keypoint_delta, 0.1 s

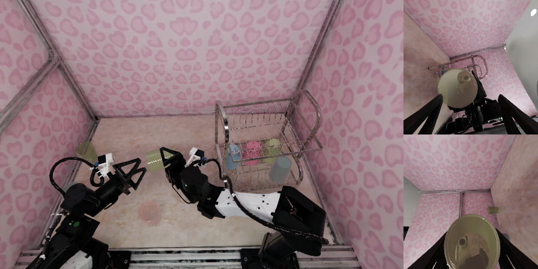R -143 607 412, -62 2 79, 0 100 -3, 68. L -216 586 358, 71 -11 69, 8 -97 -23, 93. Camera 875, -2 76 64, 100 2 0

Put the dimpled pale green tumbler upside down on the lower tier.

R518475489486554490501472498 L503516494538556494484557482
